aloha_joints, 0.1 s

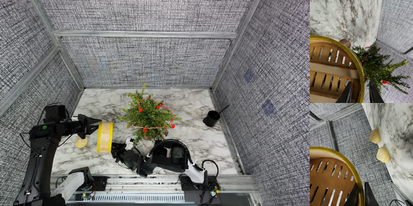R joints 78 123 51 71 25 112, 176 192 110, 59 81 -3, -31 19 -93, 9. L joints 13 54 61 -64 49 -65, 224 225 262, 51 -66 -55, 64 -13 76, 28. Camera -138 -51 860, 64 -1 -77, -1 -100 1
[0.226, 0.950, 1.058, -1.114, 0.858, -1.143, 0.29, 1.360, 2.151, 0.885, 1.231, 0.430, 1.959, 0.10]

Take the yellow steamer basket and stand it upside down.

[0.185, 0.941, 1.021, -1.023, 0.818, -1.201, 0.29, 1.360, 2.151, 0.885, 1.231, 0.430, 1.959, 0.00]
